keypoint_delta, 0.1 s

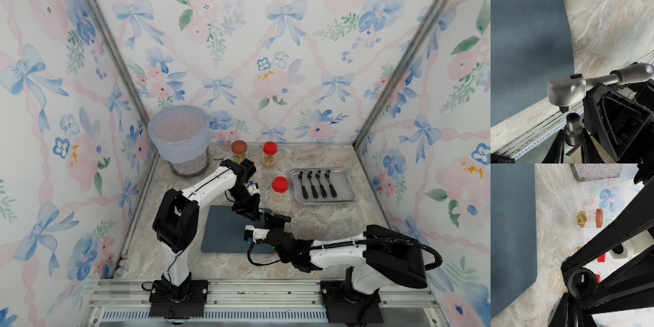R 89 779 361, -29 34 90, 3 -93 36, 10. L 45 758 344, 47 79 -38, 83 -54 -10, 15. Camera 901, 0 78 63, 100 -1 0

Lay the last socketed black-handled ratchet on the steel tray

R500499500501492504500510497 L498502500484512504508495500
